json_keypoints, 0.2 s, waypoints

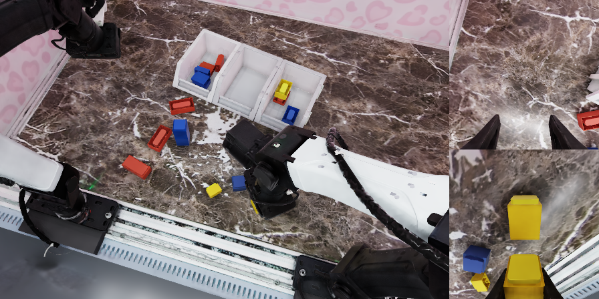R 115 -107 62, 1 0 -100, -77 -64 -1, 31. L 336 334 151, 38 12 -92, 29 -96 0, 51. Camera -93 -75 714, 42 11 -90, 27 -96 1
{"right": {"points": [114.6, -107.2, 181.5, 135.0, -90.5, 61.7, 95.6, -123.2, 61.4]}, "left": {"points": [290.2, 319.7, 261.1, 346.4, 299.6, 151.1, 325.6, 367.7, 151.0]}}

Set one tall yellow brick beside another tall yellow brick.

{"right": {"points": [116.6, -108.1, 153.8, 124.2, -102.0, 33.8, 108.8, -114.9, 33.8]}, "left": {"points": [289.9, 320.4, 261.0, 346.0, 299.5, 151.1, 325.6, 368.0, 150.9]}}
